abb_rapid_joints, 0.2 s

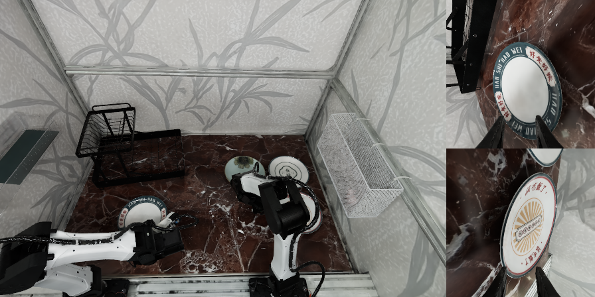R joints 20 111 63 -64 49 29, 283 -336 60, 4 -79 -61, 0 -61 79, 31. L joints -70 82 43 -51 -49 -19, 191 151 91, 71 26 -65, -47 -51 -72, 34. Camera -136 -85 902, 66 -3 -75, -2 -100 3
T_ROB_R: MoveAbsJ [20.4,110.5,62.9,-63.7,49.0,28.9], vmax, fine, tool0;
T_ROB_R: g_MoveTo 31.4;
T_ROB_L: MoveAbsJ [-69.7,82.0,42.6,-50.5,-49.0,-18.7], vmax, fine, tool0;
T_ROB_L: g_MoveTo 33.6;

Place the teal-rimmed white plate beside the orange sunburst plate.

T_ROB_R: MoveAbsJ [18.8,93.6,62.7,-73.9,49.4,18.5], vmax, fine, tool0;
T_ROB_R: g_MoveTo 32.9;
T_ROB_L: MoveAbsJ [-79.0,92.4,47.8,-65.5,-44.5,-29.0], vmax, fine, tool0;
T_ROB_L: g_MoveTo 33.4;
